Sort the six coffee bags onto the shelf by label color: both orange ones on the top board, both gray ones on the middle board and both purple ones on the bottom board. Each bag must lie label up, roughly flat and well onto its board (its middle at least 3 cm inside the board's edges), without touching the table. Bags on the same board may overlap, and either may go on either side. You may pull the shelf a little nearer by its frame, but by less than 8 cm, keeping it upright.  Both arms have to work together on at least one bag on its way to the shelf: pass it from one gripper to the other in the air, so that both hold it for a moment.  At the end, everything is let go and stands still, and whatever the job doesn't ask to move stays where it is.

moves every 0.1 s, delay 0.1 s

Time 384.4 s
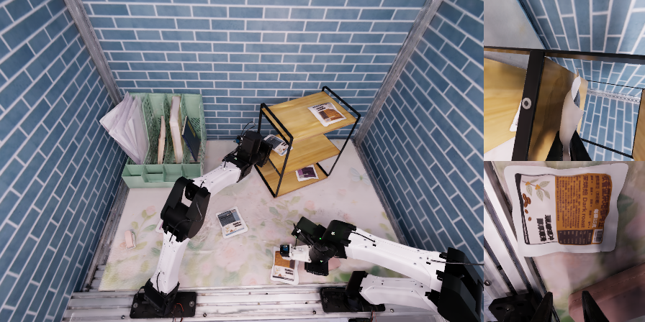C550 R559712312495600500519501598028 L533676419558537573524407528005

L512494498502506496495
L510493497502505497495
L508493497501504497495
L505492498501503498495
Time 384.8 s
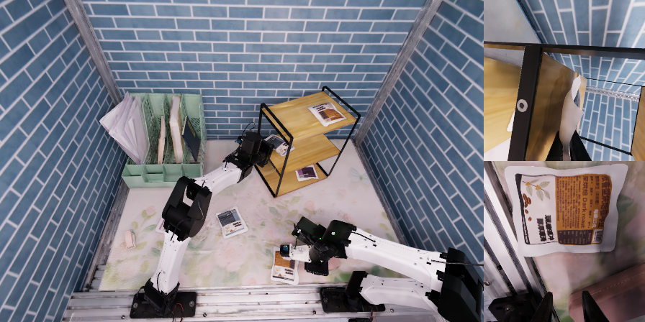C550 R559711312495600500519501598028 L535677419561535571523406527005

L503492500
L501492501
L500492502
L499492503
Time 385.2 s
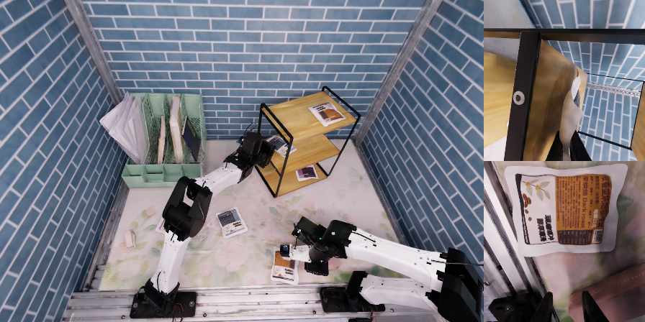C550 R559711312495600500519501598028 L536677418563535569523406527005

L499493503
L499494502
L499497501
L498499501
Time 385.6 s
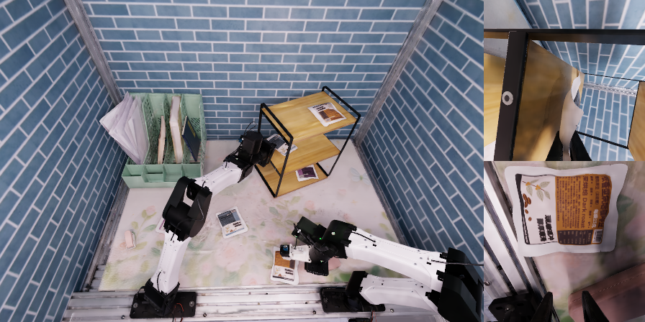C550 R559711312495600500519501598028 L536675418563534570522406526005

L498499501
hold
R501515501500500500536 L499499500501499500525
R502528503500500500536 L499499500501499500525
R502535502500500499519 L491498491501499500518
